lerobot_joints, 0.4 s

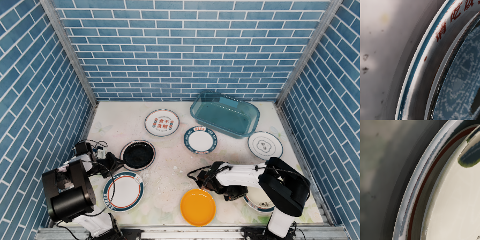R joints 54 103 54 -74 33 53, 173 -225 45, 15 -69 -70, 11 -70 71, 13. L joints 26 94 44 -27 43 -20, 307 326 39, 44 -55 -71, 47 -54 70, 13. Camera -121 60 890, 63 -1 -77, -1 -100 1
{"right_j1.pos": 53.7, "right_j2.pos": 103.2, "right_j3.pos": 54.0, "right_j4.pos": -73.8, "right_j5.pos": 32.8, "right_j6.pos": 53.3, "right_grip.pos": 14, "left_j1.pos": 26.1, "left_j2.pos": 93.6, "left_j3.pos": 43.8, "left_j4.pos": -27.0, "left_j5.pos": 43.3, "left_j6.pos": -20.2, "left_grip.pos": 14}

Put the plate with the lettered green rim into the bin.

{"right_j1.pos": 50.5, "right_j2.pos": 99.9, "right_j3.pos": 56.3, "right_j4.pos": -72.1, "right_j5.pos": 28.8, "right_j6.pos": 54.8, "right_grip.pos": 13, "left_j1.pos": 20.0, "left_j2.pos": 83.6, "left_j3.pos": 42.2, "left_j4.pos": -37.7, "left_j5.pos": 43.6, "left_j6.pos": -15.4, "left_grip.pos": 13}
